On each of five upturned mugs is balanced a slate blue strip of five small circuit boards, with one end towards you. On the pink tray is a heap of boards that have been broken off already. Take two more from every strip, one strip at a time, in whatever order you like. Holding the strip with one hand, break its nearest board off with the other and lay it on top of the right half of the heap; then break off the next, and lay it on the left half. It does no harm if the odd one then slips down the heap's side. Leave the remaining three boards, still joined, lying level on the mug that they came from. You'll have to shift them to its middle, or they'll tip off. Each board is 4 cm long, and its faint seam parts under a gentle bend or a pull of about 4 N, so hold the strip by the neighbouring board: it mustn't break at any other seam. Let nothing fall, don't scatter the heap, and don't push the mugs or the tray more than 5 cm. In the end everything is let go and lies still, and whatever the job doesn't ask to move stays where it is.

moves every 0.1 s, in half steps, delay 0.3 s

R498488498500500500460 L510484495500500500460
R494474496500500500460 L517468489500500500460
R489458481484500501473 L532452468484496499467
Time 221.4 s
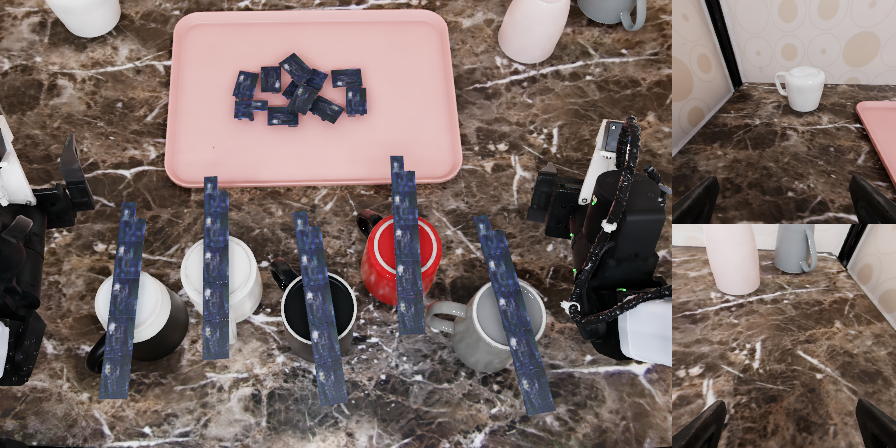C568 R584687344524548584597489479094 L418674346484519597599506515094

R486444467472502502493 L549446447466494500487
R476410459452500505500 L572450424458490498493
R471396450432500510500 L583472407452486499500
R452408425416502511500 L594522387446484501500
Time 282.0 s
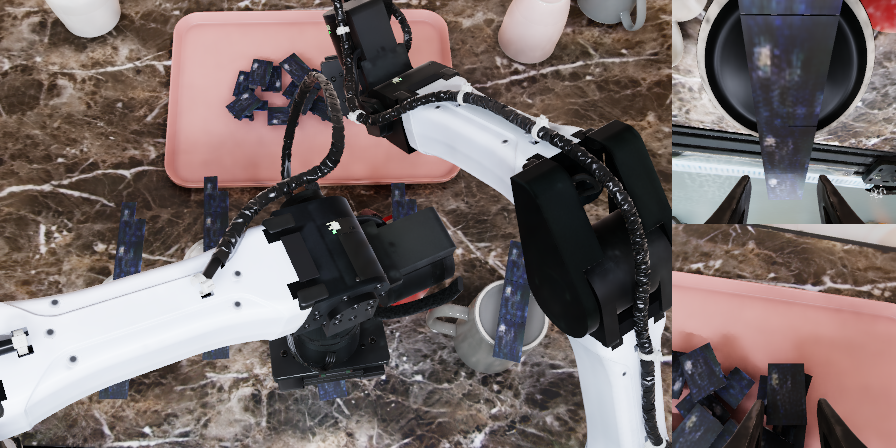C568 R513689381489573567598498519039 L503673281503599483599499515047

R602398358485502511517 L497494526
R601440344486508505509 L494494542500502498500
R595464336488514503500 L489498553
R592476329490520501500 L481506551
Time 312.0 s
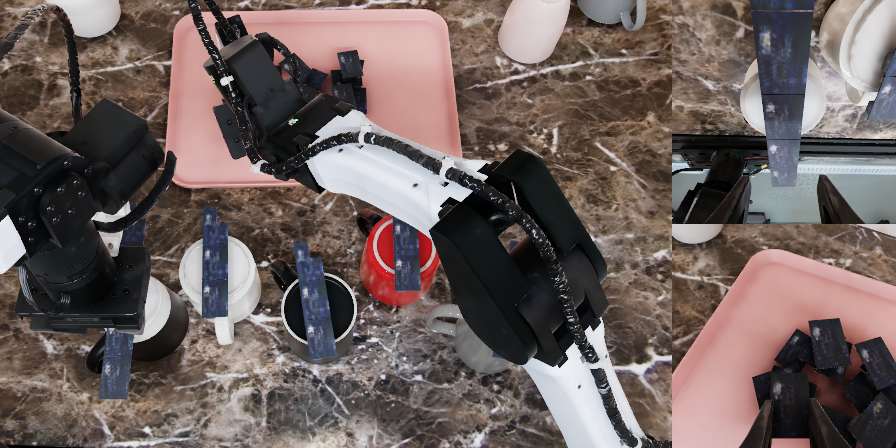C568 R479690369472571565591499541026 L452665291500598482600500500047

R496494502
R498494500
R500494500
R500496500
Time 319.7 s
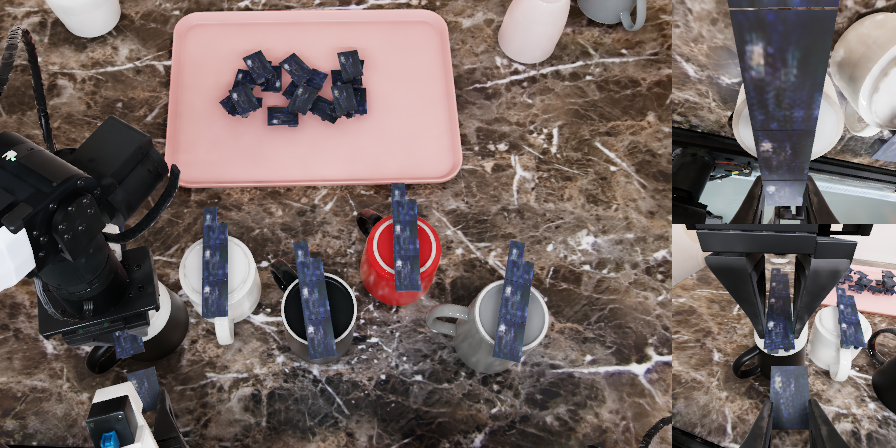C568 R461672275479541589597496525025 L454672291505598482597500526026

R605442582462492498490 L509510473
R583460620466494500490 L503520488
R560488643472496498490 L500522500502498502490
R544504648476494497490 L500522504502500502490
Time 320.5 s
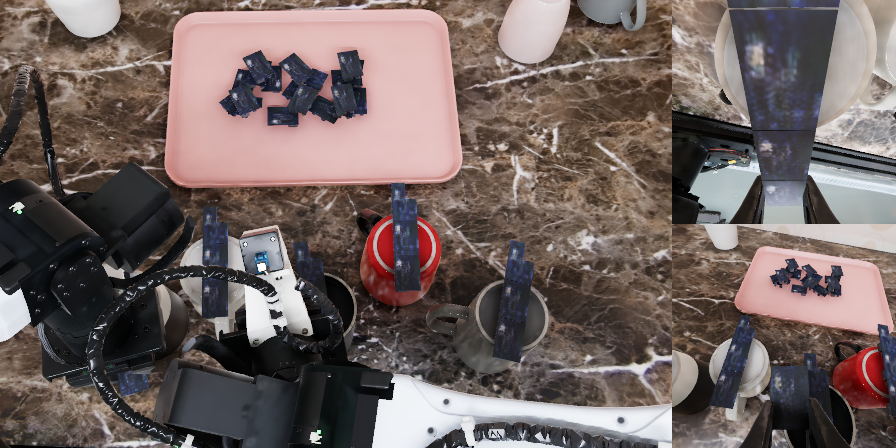C568 R493661303489561579598494518025 L455673282505598482597500526026

R503498658493480510490 L505502510
R493502665497482510490 L505502510
R487506669501482512490 L505502510
R490508671503482516490 L502502508
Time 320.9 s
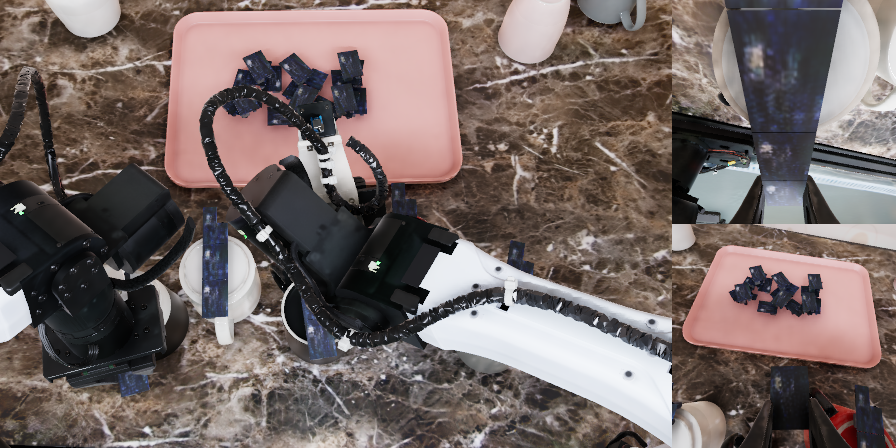C568 R504664331493568573599494515025 L455673282505598482597500526026

R495518665505482516490 L500502506
R499526658507484518490
R493532627509486516490
R488532603509488516490
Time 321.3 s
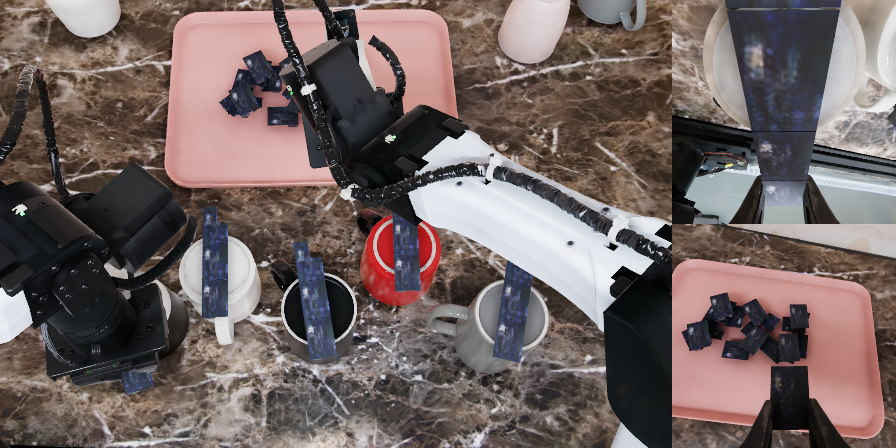C568 R510671358494571570599494514025 L456673283506598483597499526026

R478522567509488516490
R469512548511488515490
R466504530509490514490
R467506522507490514490
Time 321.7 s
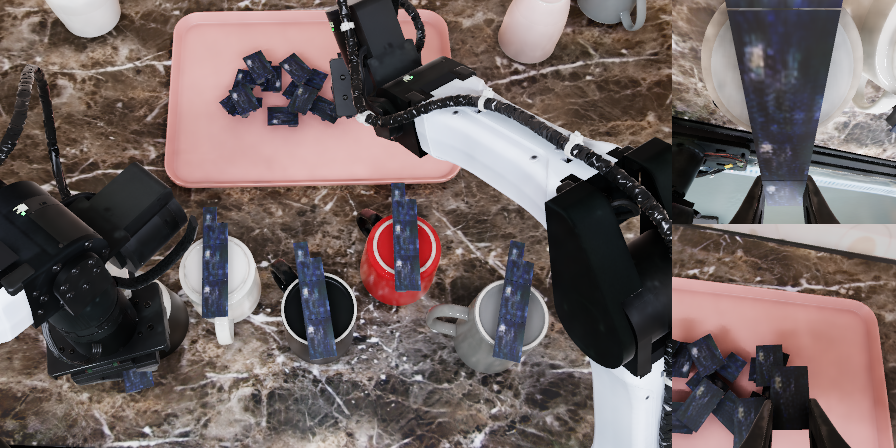C568 R517683377495572569599495513025 L456673283506598483597499526026

R469496518507492512490
R473496514505492512490
R474496509503492510490
R476496507503492510490
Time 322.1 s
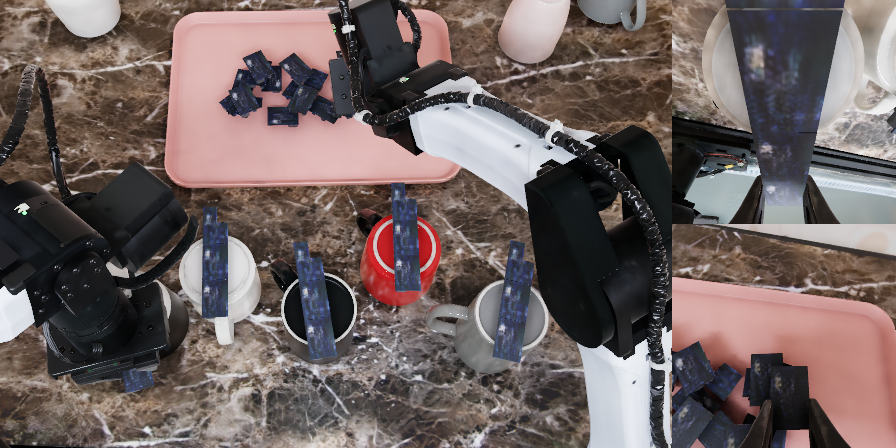C568 R516687381493571570599496514025 L456673283505598483597499525026

R474496507503492510490
R474496507503492510490
R478494507502492508490
R484494505500494506490
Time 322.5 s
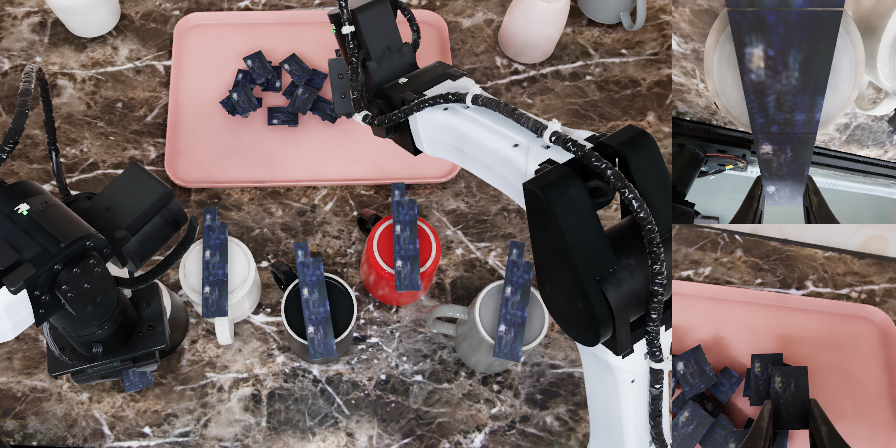C568 R516687381492571571599496514025 L456673283505598483597499525026

R490496503500496504490
R494496500
R498496500
R500496500
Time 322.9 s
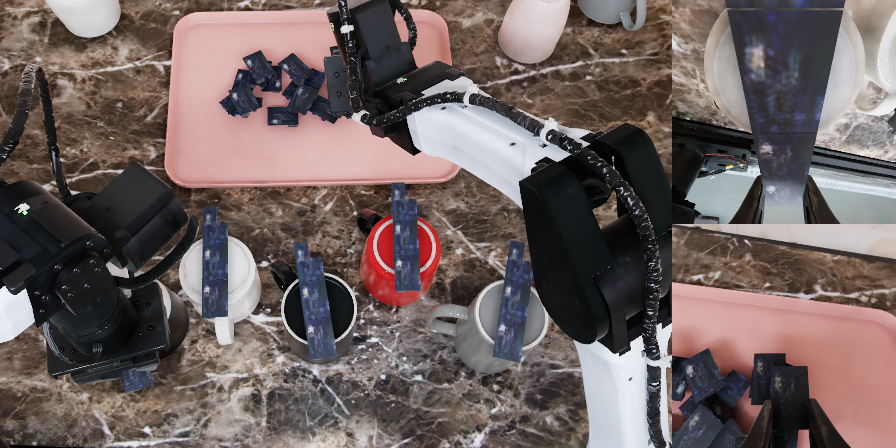C568 R513687382489570571599499517025 L456673283505598483597499525026

R502496502
R502496502
R502496502
hold
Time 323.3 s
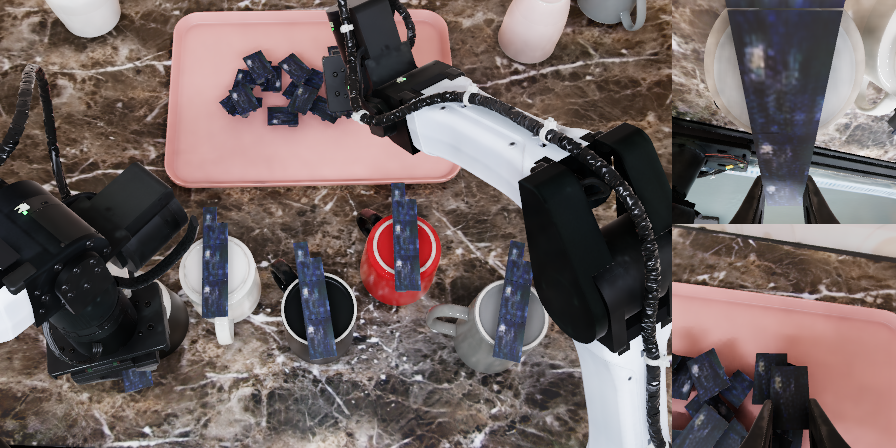C568 R513687382487570570598500518025 L456673283505598483597499525026

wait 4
R500482494
R497466488
R492464464504502502490
R487460439506504504490
R482468425506502504490
R482474433506500504490
R494490460504502504490
R509504479502506500490
R512498491504508500490
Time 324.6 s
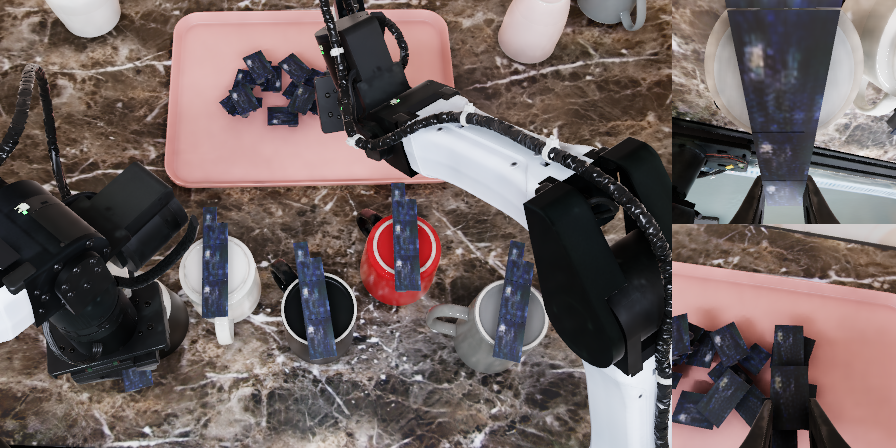C568 R510686373486571569598500520025 L456673283505599484597499525026

R514496493502506500490
R516496493502506500490
R514496493502506500490
R514496491502506500490
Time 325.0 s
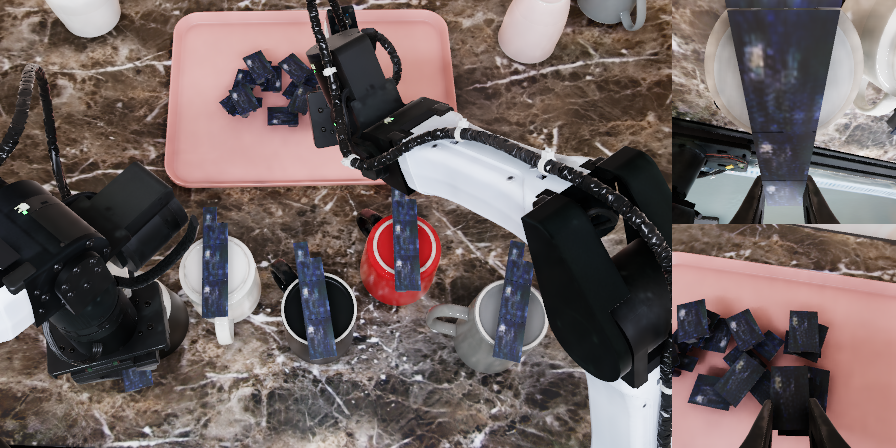C568 R508687370485570570598500521025 L456673283505599484597499525026

R514496491502506500490
R514496491
R512496493
R508496496
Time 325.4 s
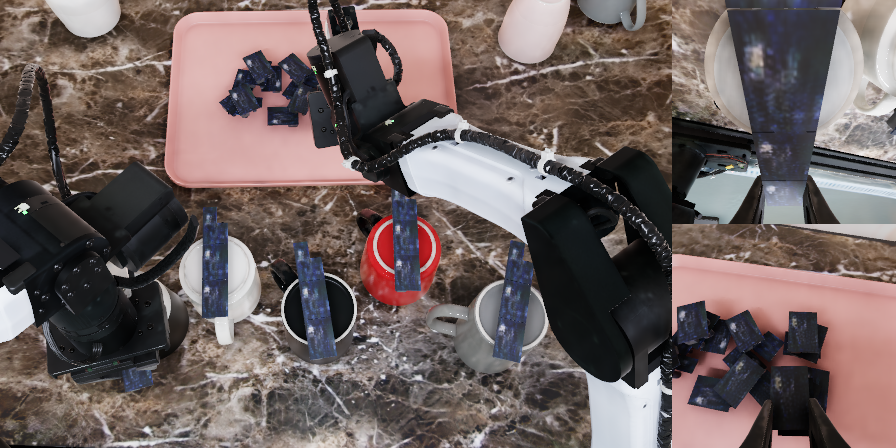C568 R508687370485569570598501521025 L456673283505599484597499525026

R504496498
R502496498
hold
hold
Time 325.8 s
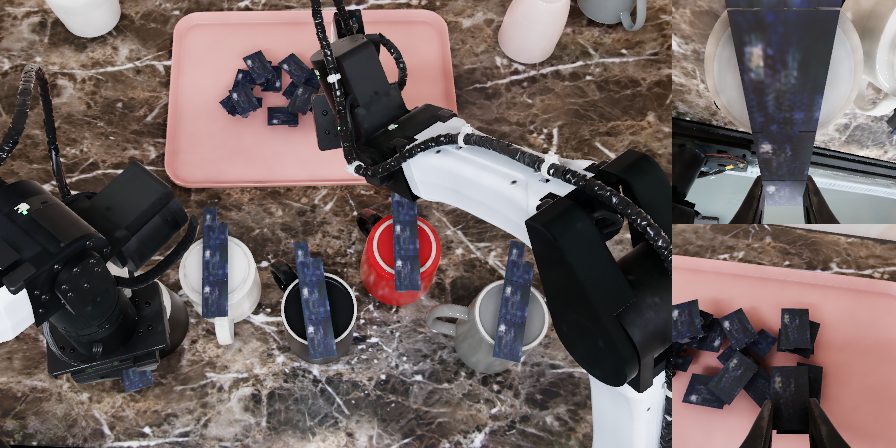C568 R510687369487569571598500518025 L456673283505599484597499525026

hold
R498496500
R496498500
R496498502
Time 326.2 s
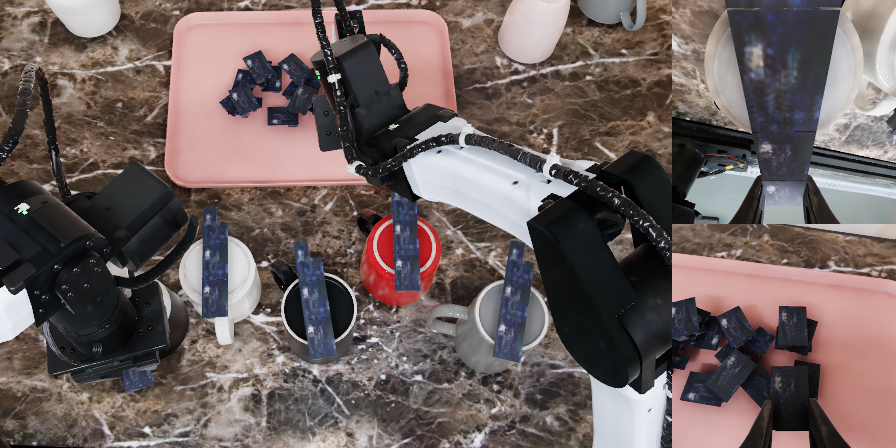C568 R510687369487570571598500518025 L456673283505599484597499525026

R496498502
R496498502
R498498502500500500515 L500500498500500500523
R496498502500500500515 L500500498500500500523
R496498502500500500513 L500500500500500500520
R496498502
R498498502
R496498502
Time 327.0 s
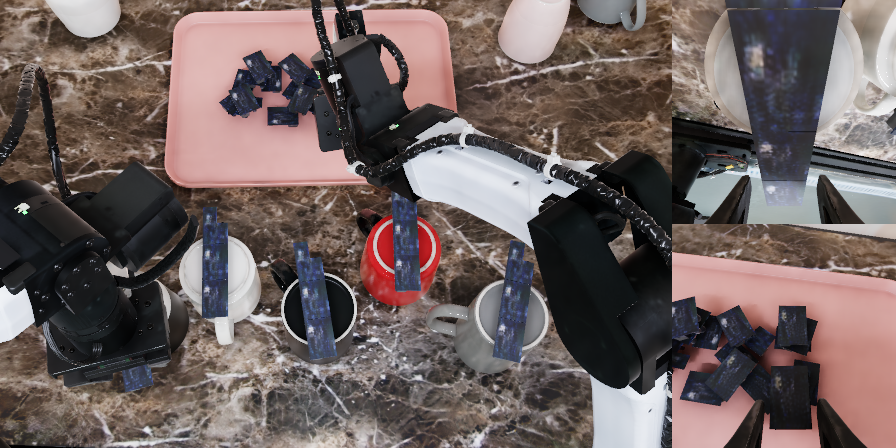C568 R510687369487570571598500518039 L456673283505599484597499525047

R496470502 L497494512
R496444502 L493490524
R507422476494502496500 L490492543502502500500
R519410449487506491500 L485498551502506500500
R507404407489512491500 L483506545500506502500
R493408378492516492500 L482510539500504502500
